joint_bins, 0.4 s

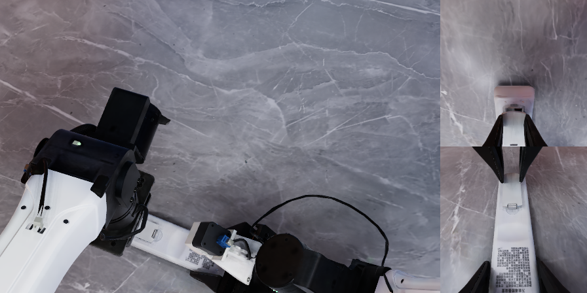R joints 48 101 24 41 -2 2, 247 -18 16, 51 63 -59, 76 -65 -4, 48. L joints -36 122 93 -62 -4 -87, 328 78 42, 4 6 -100, 77 -64 -1, 24. Camera 150 -3 768, 30 -10 -95, -32 -95 0

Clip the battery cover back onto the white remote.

128 128 128 128 128 128 11 128 128 128 128 128 128 54
